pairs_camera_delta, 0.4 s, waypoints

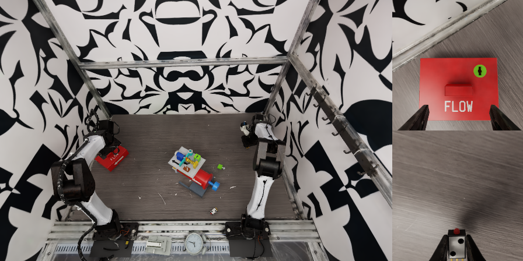R 309 86 1055, -6 44 90, 96 -23 18, 20. L -492 109 965, -40 34 85, 54 -67 52, 71. Camera 921, -2 -62 -78

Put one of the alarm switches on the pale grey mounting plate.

R: position x=-95 y=-38 z=-147 rotation rx=+0.8 ry=-5.9 rz=-7.3 grip=-20 | L: position x=+0 y=+0 z=+0 grip=+1
